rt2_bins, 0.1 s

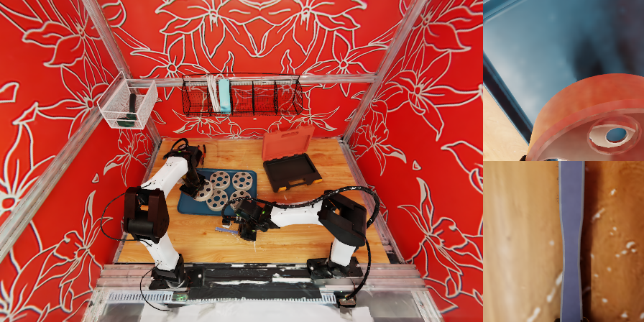R 156 52 16, 6 45 -89, 99 -17 -2, 12. L 313 239 99, 0 -1 -100, 86 -52 0, 41. Camera -143 45 865, 64 -2 -77, -5 -100 -2

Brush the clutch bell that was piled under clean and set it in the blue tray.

0 128 128 128 128 128 128 255 128 128 128 128 128 128 198
